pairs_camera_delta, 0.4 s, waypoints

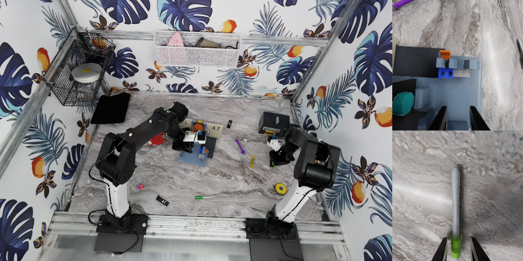R 387 168 1009, -13 60 79, 97 -10 24, 27. L -27 82 928, 47 58 66, -16 79 -58, 26. Camera 936, 2 -56 -83

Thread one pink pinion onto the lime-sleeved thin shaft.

R: position x=-3 y=+1 z=+3 rotation rx=+0.1 ry=-0.6 rz=-0.1 grip=+1 | L: position x=-112 y=+43 z=-58 rotation rx=-6.7 ry=-12.5 rz=-16.8 grip=-1
